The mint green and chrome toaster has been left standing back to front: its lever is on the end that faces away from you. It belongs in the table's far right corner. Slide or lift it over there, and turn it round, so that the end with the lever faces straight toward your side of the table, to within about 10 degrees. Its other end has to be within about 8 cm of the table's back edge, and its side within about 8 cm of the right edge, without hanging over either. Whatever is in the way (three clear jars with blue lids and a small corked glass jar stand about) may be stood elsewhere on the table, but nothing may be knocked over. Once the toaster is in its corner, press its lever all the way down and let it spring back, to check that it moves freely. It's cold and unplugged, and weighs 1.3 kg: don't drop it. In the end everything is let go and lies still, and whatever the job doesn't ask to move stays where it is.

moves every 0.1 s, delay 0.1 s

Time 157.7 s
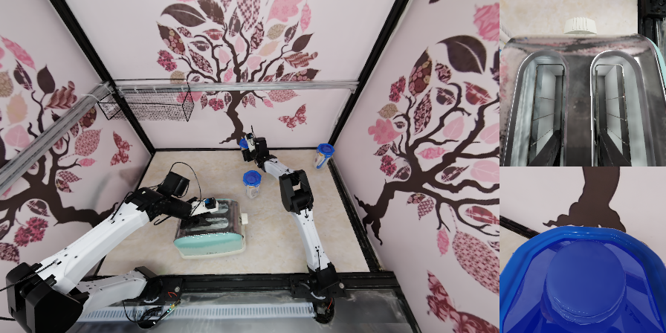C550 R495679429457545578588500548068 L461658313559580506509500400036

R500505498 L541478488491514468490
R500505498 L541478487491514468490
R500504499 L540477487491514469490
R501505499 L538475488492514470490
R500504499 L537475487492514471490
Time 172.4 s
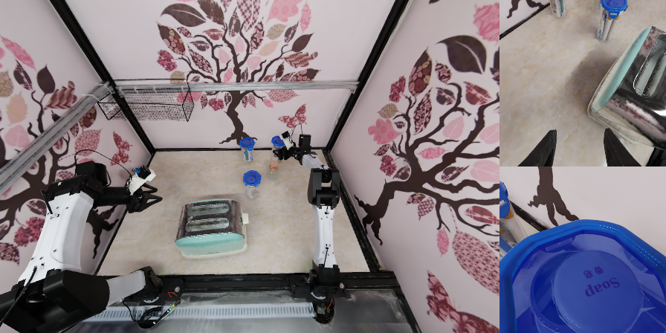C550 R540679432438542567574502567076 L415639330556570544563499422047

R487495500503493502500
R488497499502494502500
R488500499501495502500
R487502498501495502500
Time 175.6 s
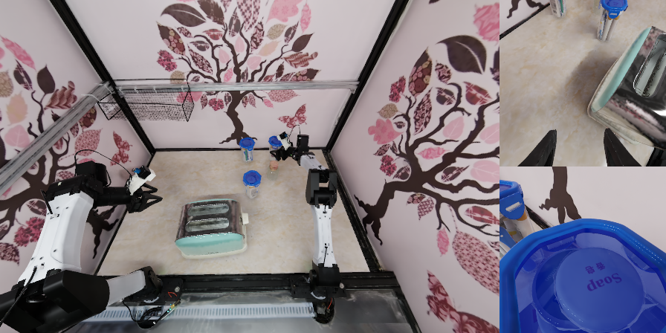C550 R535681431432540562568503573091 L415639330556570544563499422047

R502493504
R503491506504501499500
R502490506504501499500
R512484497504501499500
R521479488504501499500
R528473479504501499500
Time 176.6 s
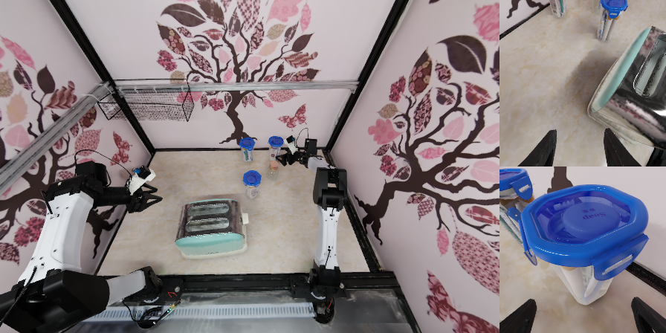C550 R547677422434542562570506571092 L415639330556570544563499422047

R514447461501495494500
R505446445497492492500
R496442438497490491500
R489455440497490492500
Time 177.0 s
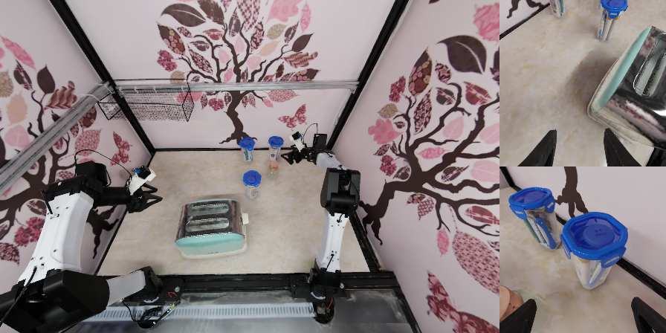C550 R549665412433546559567503574092 L415639330556570544563499422047

R483473443496490493500
R479488447495490494500
R484497461496492495500
R481493462497492495500
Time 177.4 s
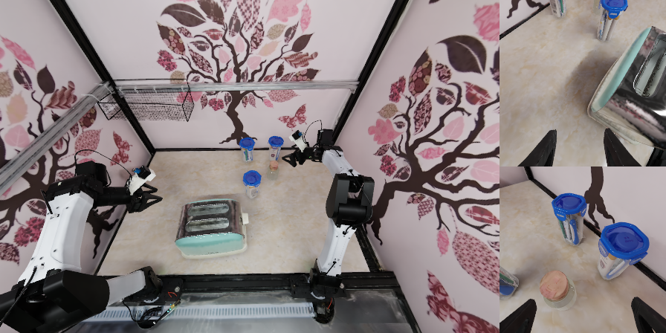C550 R545656398432551552561501579092 L415639330556570544563499422047

R481487461499492495500
R479483455500491494500
R484482464501493495500
R484483464501493495500
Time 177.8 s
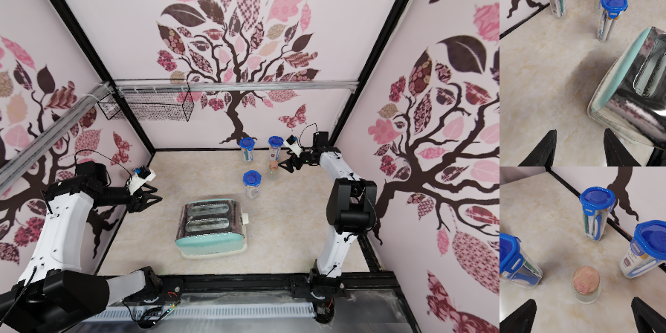C550 R538654387429555544554502584092 L415639330556570544563499422047

R484488462499494494500
R481490455498493493500
R485490464499494494500
R486488464500494494500
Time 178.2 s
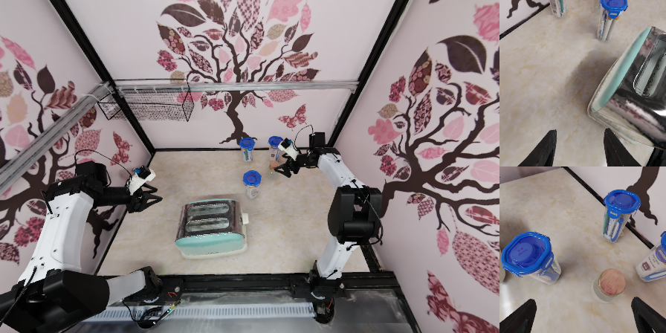C550 R532651377428558538548501588092 L415639330556570544563499422047

R485489462499494494500
R482491455498493494500
R485491463499494495500
R486491463499494495500
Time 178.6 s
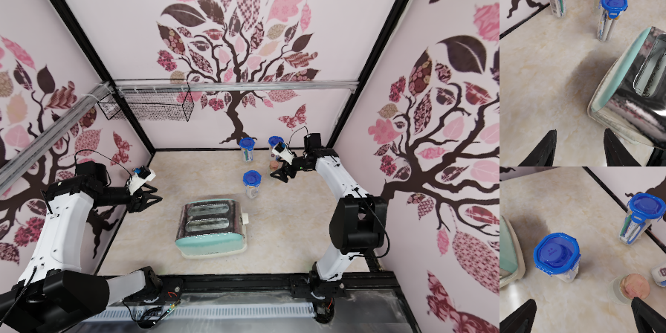C550 R524647366428561532541500591092 L415639330556570544563499422047

R485492462499494494500
R481493456498492493500
R486493464499494494500
R487493465499494494500
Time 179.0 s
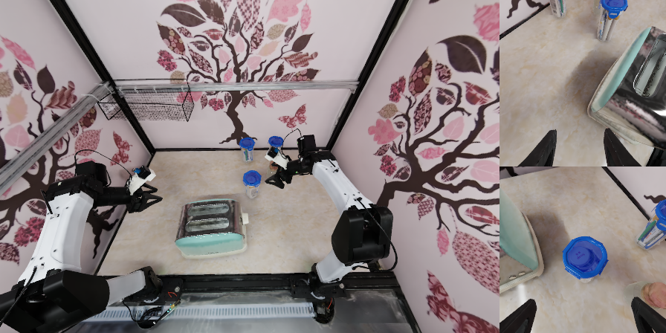C550 R518645358428564527535500594092 L415639330556570544563499422047

R486496463498494494500
R481496458498493493500
R485496465498494495500
R486495466499495495500
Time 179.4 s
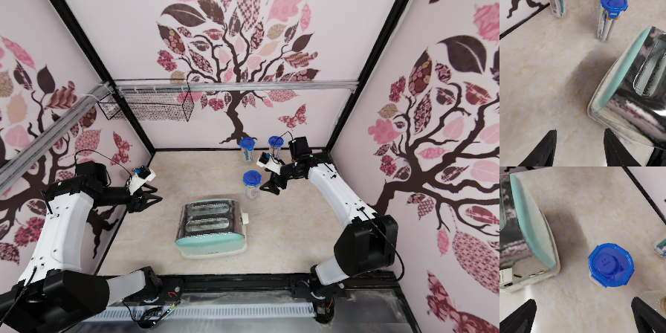C550 R511643348429567520526499596092 L415639330556570544563499422047

R484497466498495495500
R480498462497494494500
R484497468498495495500
R485498471498496495500
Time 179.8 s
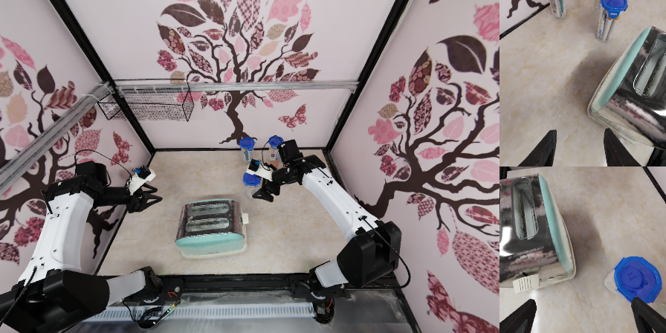C550 R503642339430570513517500598092 L415639330556570544563499422047

R483499471499496495500
R477498468499494495500
R483497473500495496500
R483497478500496496500
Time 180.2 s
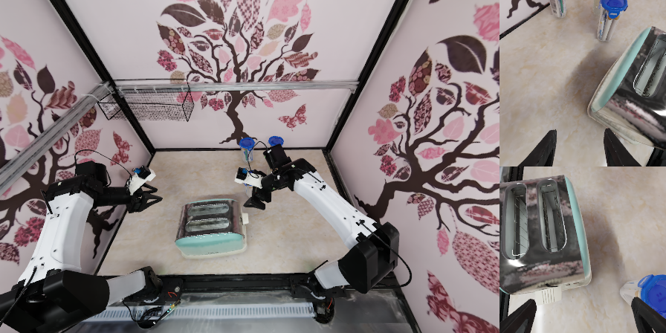C550 R493643328432573504507501600092 L415639330556570544563499422047

R479498479501495496500
R474498479501494496500
R478498483501495497500
R482500490501497497500
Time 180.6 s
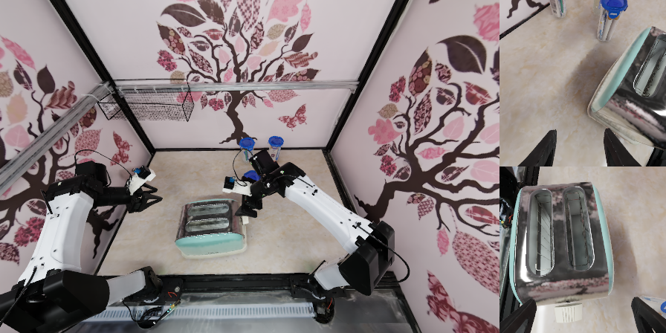C550 R485643321433574499500501600092 L415639330556570544563499422047

R485501492501498497500
R485499493502498497500
R486498493502498498500
R490498496502499498500
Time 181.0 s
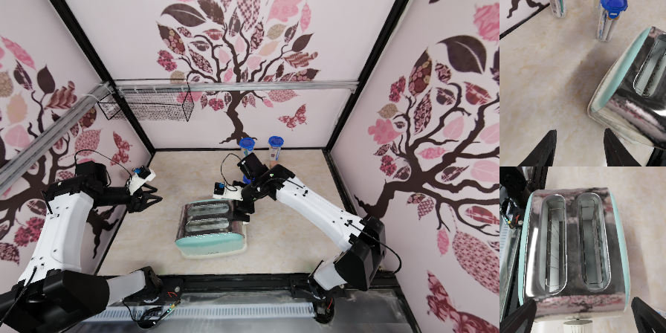C550 R479644317435576495495502600092 L415639330556570544563499422047

R492498498502499499500
R493498499
R493498499502499499500
R493497499
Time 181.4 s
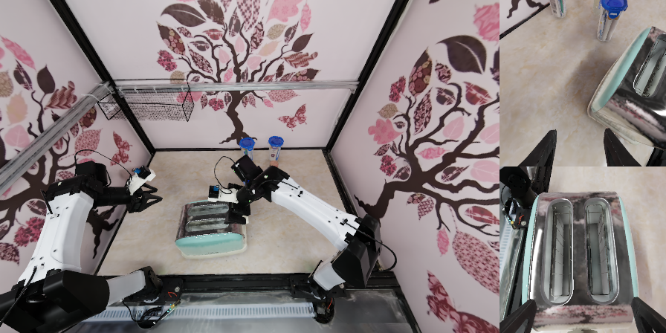C550 R476645315437577493493502600092 L415639330556570544563499422047

R492497499502499499500
R495497500
R498497502
R501497502
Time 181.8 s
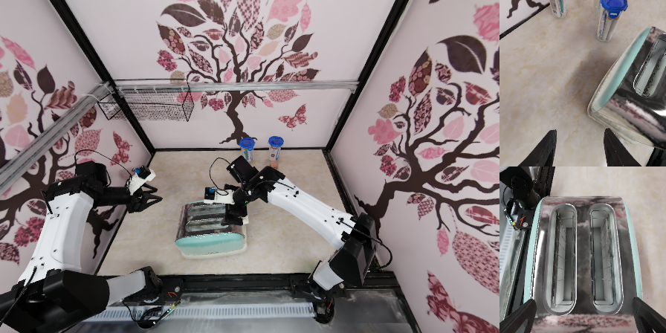C550 R474645314437577492491502600092 L415639330556570544563499422047

R502497502
R502497502
R502497502
R501497501
R501497501
R501498500
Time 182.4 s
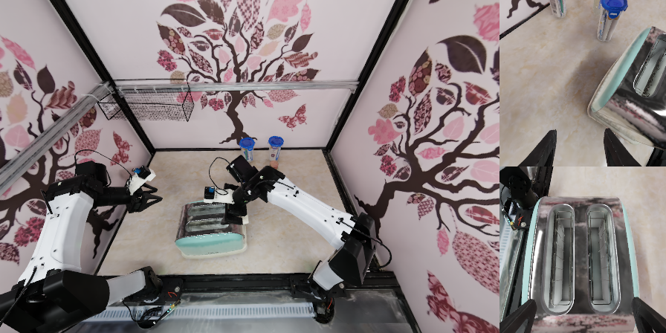C550 R474644315437578494491501600092 L415639330556570544563499422047

hold
hold
hold
hold
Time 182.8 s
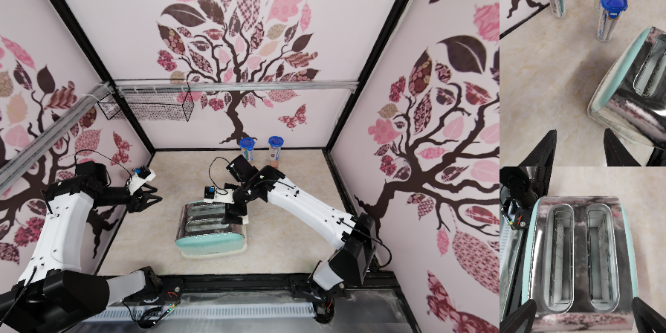C550 R474644315438578494491501600092 L415639330556570544563499422047

hold
R495501499500500501460
R490502498500500501460
R482505497500500501476
